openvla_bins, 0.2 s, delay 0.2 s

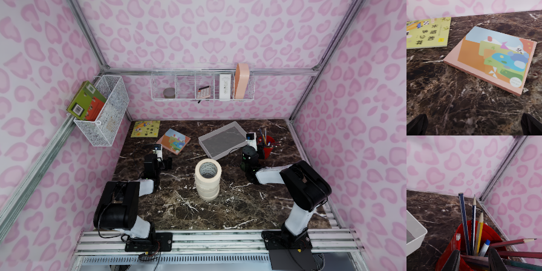R 299 39 906, 53 -59 61, 78 5 -63, 28. L -232 116 942, 0 -40 92, 100 5 2, 92. Camera 879, -1 -63 -78

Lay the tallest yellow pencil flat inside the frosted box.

128 128 128 128 127 128 77 128 128 128 128 128 128 255
